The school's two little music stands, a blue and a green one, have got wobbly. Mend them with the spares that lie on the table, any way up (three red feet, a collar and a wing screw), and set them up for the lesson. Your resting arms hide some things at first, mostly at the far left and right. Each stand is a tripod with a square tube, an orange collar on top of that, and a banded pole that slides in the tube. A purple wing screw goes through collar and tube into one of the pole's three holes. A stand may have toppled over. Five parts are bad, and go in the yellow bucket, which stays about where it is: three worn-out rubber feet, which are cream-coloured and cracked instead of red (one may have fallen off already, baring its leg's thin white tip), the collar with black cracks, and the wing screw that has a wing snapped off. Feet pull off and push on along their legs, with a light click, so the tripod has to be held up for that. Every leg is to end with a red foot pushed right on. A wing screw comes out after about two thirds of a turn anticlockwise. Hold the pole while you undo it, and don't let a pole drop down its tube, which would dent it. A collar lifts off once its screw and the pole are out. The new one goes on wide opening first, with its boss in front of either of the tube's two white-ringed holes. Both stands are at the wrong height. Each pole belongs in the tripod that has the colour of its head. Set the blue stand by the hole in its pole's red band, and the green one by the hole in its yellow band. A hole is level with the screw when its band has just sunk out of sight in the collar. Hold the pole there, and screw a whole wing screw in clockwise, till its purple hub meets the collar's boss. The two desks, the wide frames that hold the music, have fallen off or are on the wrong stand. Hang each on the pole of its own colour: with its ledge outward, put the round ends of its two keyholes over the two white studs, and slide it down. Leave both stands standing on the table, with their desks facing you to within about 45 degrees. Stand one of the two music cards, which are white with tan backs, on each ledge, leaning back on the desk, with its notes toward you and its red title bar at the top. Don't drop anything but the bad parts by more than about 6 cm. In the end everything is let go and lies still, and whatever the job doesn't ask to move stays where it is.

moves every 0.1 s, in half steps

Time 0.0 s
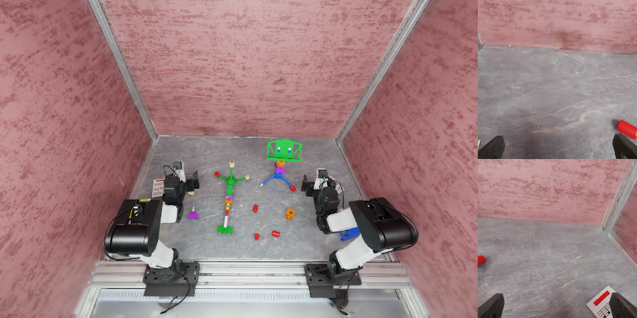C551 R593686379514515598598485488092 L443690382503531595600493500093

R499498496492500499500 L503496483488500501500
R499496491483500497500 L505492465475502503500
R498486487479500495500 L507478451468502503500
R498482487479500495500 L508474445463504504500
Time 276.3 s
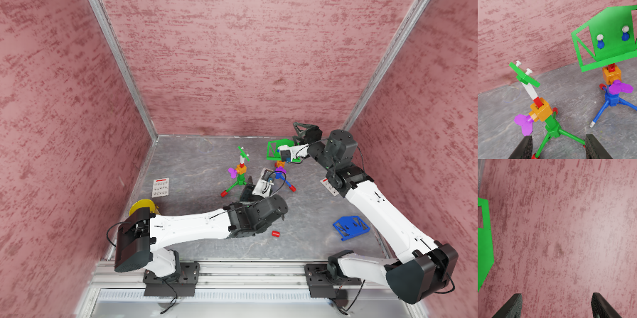C551 R553621384457513589480402504061 L519651348507527596596525486046

L493522507497474478500
L488534525502466479500
L479552539506460481500
L477552541508462487500
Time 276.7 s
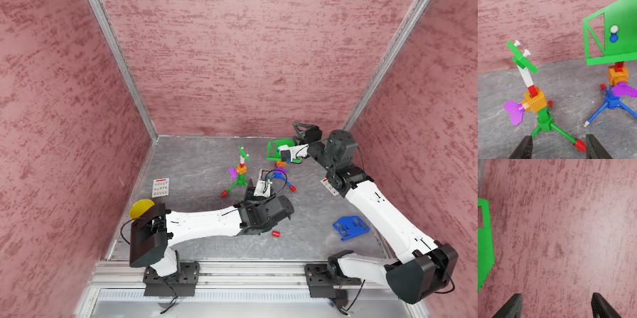C551 R553621384457513589480402504061 L520658350498530595599514498046

L471556545509462491500
L468550545511462492500
L467550547511462495500
L466556549510460497500
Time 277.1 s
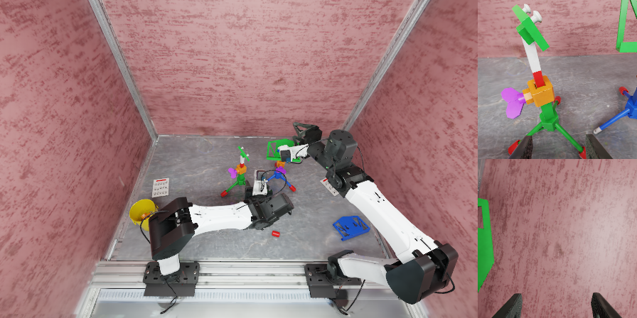C551 R553621384457513589480402504061 L517669358484530594599509514046

L463558548510460500500
L463556545511462502500
L464552543511464502500
L468544535511468502500
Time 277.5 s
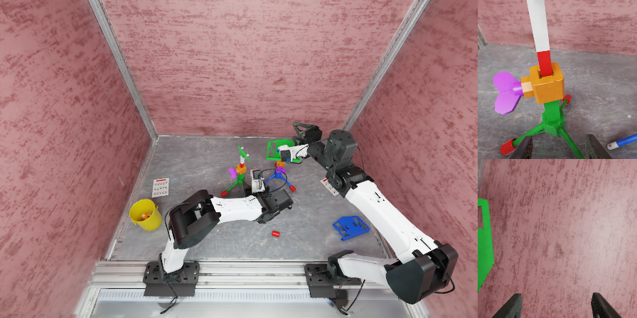C551 R553621384457513589480402504061 L515680365470530590595505530046

L472532530513472501500
L473524524511478502500
L474514516509482506500
L479510515510486507500
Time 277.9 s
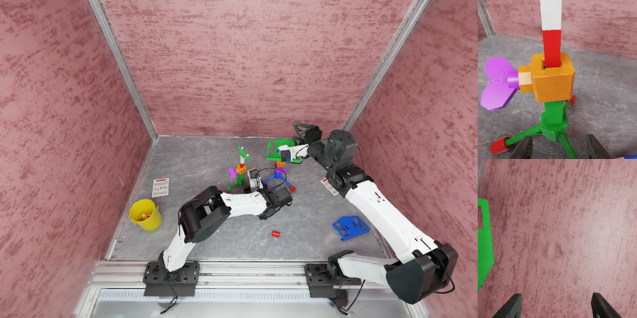C551 R553621384457513589480402504061 L513685369463530588592499540046

L482508513509486509500
L482510513508488511500
L482512513508488511500
L479512512508488511500
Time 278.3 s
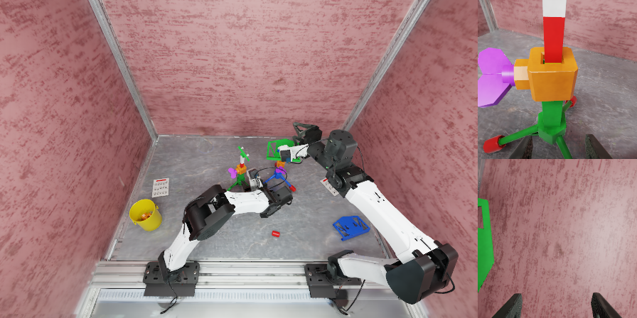C551 R553621384457513589480402504061 L513688371460530586590495544046

L482510513508488511500
L482506513506490513500
L483502507506492515500
L482498503504494517500
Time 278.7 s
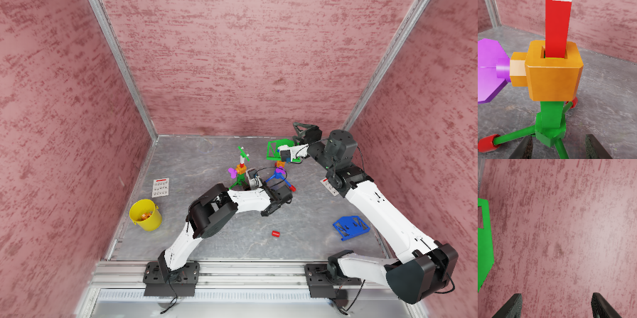C551 R553621384457513589480402504061 L513689372457531585588493547046

L484496502504496517500
L483496500505498518500
L484496502505498518500
L486498500504498517500
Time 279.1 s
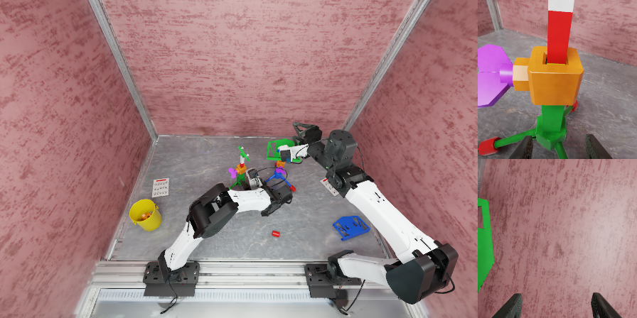C551 R553621384457513589480402504061 L512688373456528585588493547046

L487502499500498514500
L489504498498500511500
L494502499499500506500
hold
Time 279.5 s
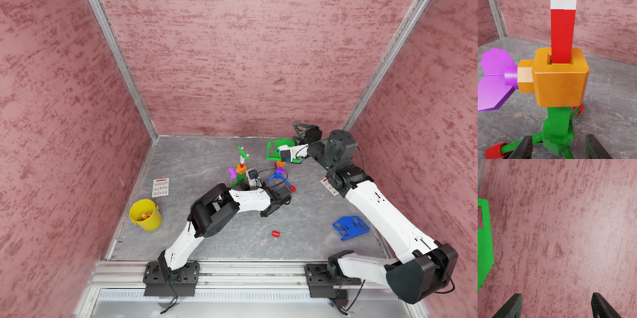C551 R553621384457513589480402504061 L511689372454525585588498548046

hold
hold
hold
L496504512
L493506525501500494500
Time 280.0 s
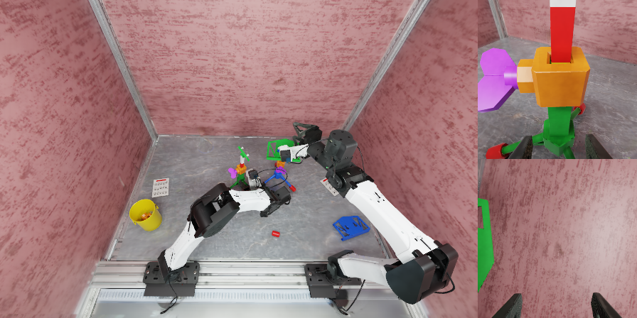C551 R553621384457513589480402504061 L510690373454525585588500548046

L495504523503500493500
L497498527501500492500
L501494526503500490500
L500494524501502492500
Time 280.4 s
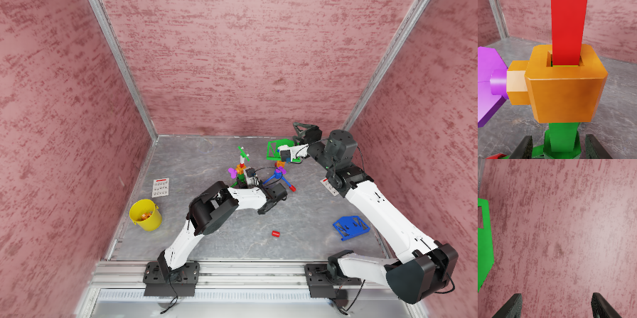C551 R553621384457513589480402504061 L507692377452524584587501549046

L501494519501502492500
L502492516500502493500
L506488515500502493500
L503490515500502493500
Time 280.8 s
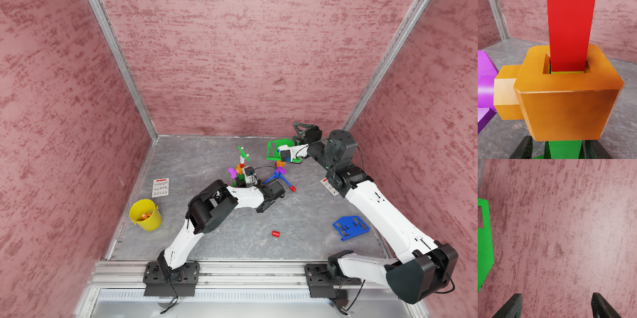C551 R553621384457513589480402504061 L506692379451524584587502550046

L500492517500502493500
L499494516498502494500
L504492512499502491500
L509490509500502490500
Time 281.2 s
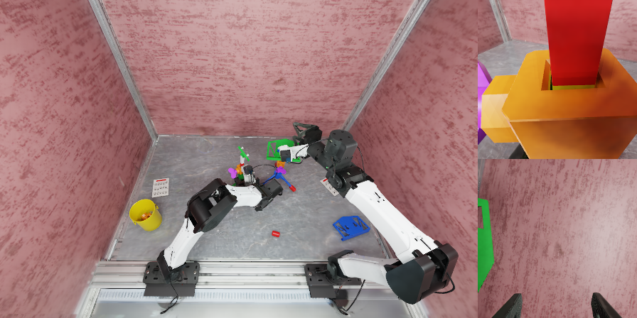C551 R553621384457513589480402504061 L504693381450524583586505550046

L511490505500504490500
L512490504500504490500
L512490504499504488500
L511490502501502487500
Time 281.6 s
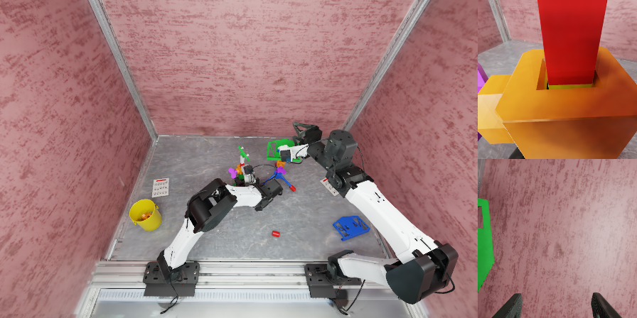C551 R553621384457513589480402504061 L504693381451524584587505550046

L510488503502502489500
L510486503503502490500
L507486503501502492500
L506490501501500494500
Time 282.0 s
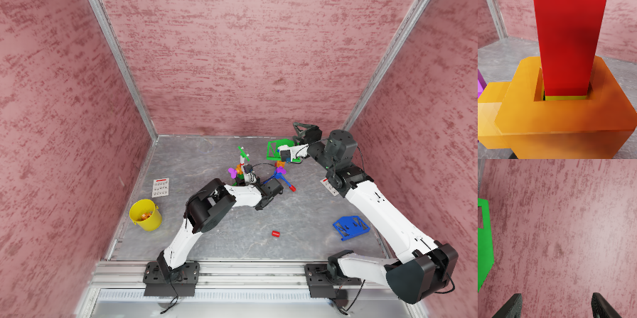C551 R553621384457513589480402504061 L505692381452526584587501549046

L503496500
hold
hold
L502502499500500500466
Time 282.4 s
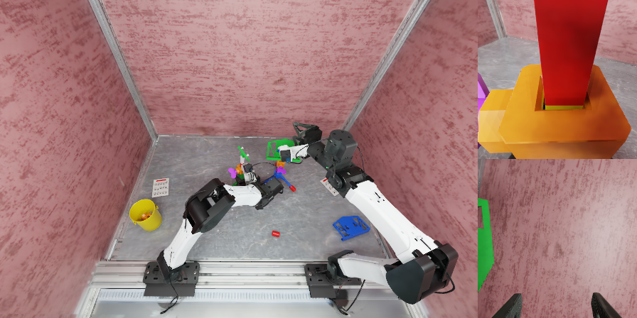C551 R553621384457513589480402504061 L506691381453526584587500549038

L500504500500500500466
L500504500500500500482
L500504500500500503493
L500504500500500503492
L500504500500500503492
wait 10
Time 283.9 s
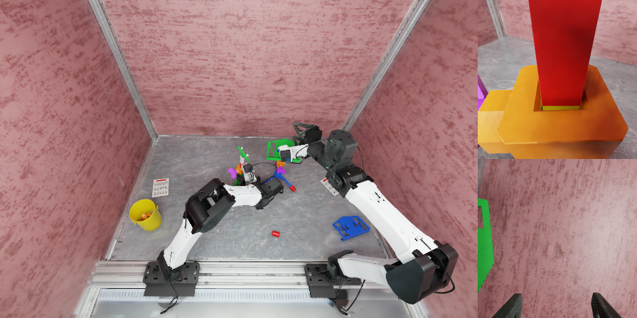C551 R553621384457513589480402504061 L506691381453526584587500549020

L500480500500500500485
L503456500500500497490
L505440507503510490490
L509426513507518483490
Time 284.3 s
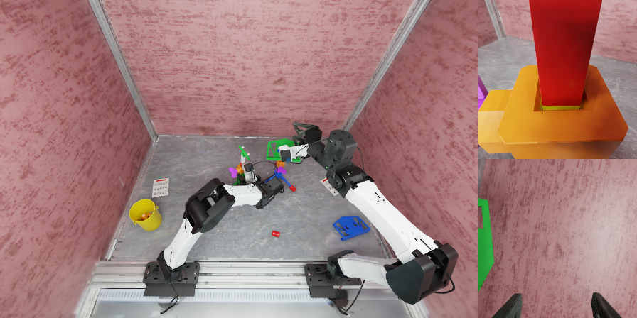C551 R553621384457513589480402504061 L506691381454527584588502548020

L503424515506530481490
L501422519505538482490
L503422518506540484490
L507424520507538485490
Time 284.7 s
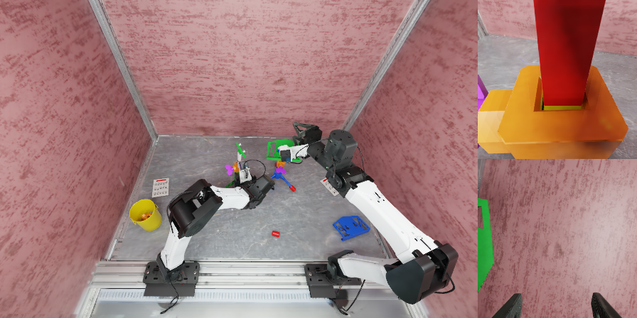C551 R553621384457513589480402504061 L503689382467533588594503534020

L510426517508536487490
L510428515508536487490
L504428512506544488490
L498428511504552488490
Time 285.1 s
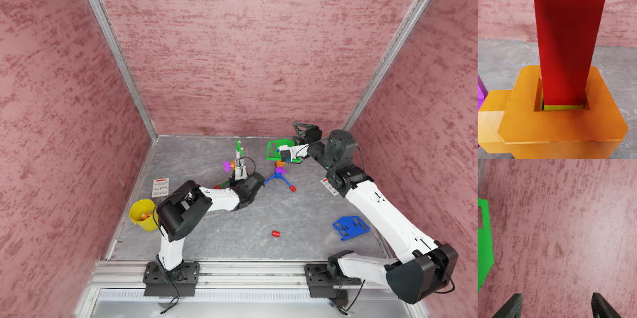C551 R553621384457513589480402504061 L500688383481538591598505518020

L495428511502558489490
L495430511502560489490
L499430508504562488490
L500432507504564488490
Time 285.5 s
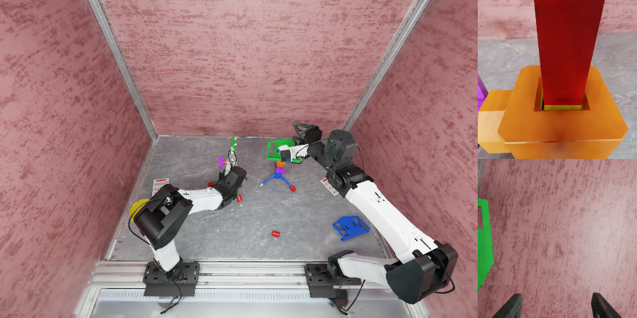C551 R553621384457513589481402504061 L494687384503547588600504495020

L503430505504566488490
L507430503505568487490
L506428498507568485490
L508426494506570484490
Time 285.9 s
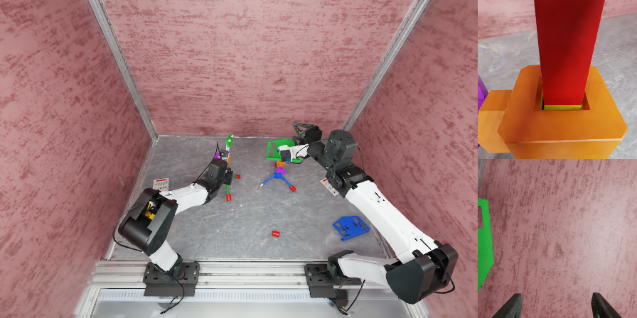C551 R553621384457513589481402504061 L488686386525554580596499471020

L508420494508570484490
L510414493512572482490
L506410498518572480490
L504406502524574478490
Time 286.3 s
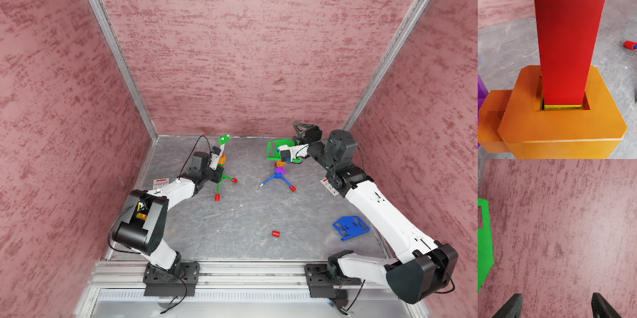C551 R553621384457513589481402504061 L482687386545559567586490450020

L495408511534572476490
L492408520543574474490
L482416523551572471490
L472422522557570470490
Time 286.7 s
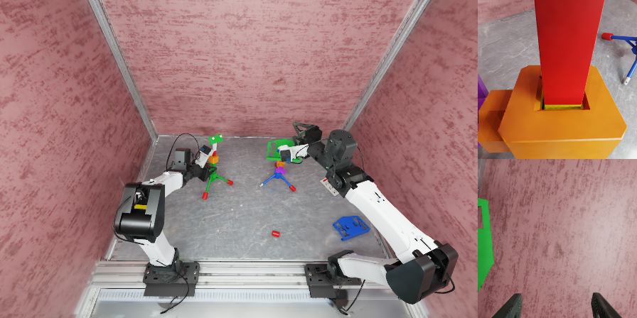C551 R553621384457513589481402504061 L474689388566553554571482432020

L489418515553556475490
L486428515551548479490
L488436511547544479490
L485442510541542478490
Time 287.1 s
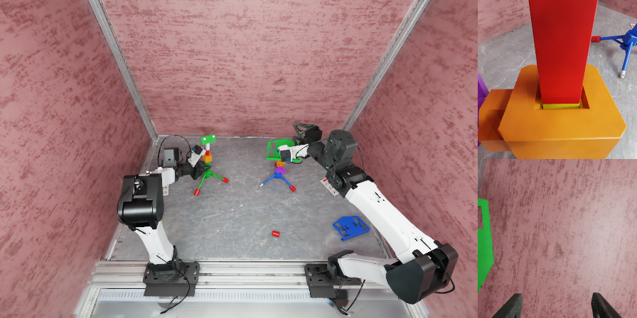C551 R553621384457513589481402504061 L467689392576543549558487420020

L487444506537536479490
L491446501532532483490
L494448499527530483490
L496450501526526484490
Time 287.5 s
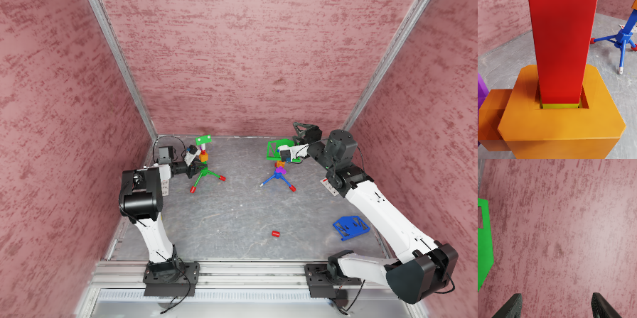C551 R553621384457513589481402504061 L463690395581537545551491414020

L494452499526524484490
L496454498524520485490
L494456499522520487490
L494456502524518488490
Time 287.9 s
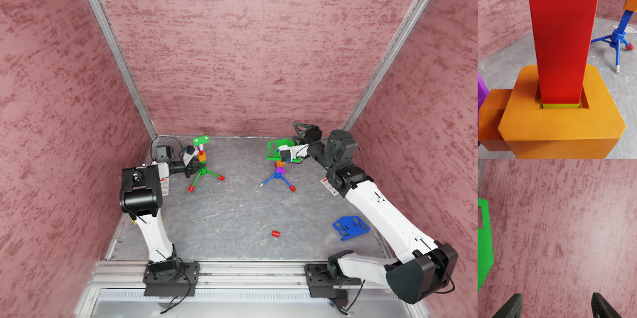C551 R553621384457513589481402504061 L462690395585534541546494411020

L492458503522516489490
L494458499520514491490
L497458500517512490490
L499456498517510490490
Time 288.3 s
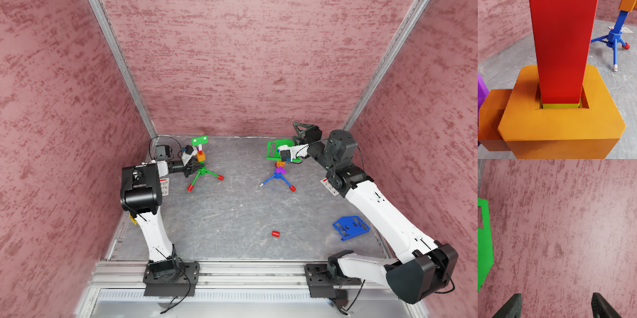C551 R553621384457513589481402504061 L461690396586532540543495410020

L499456498517510490490
L500456497517508490490
L499456498517508490490
L502458499516508491490
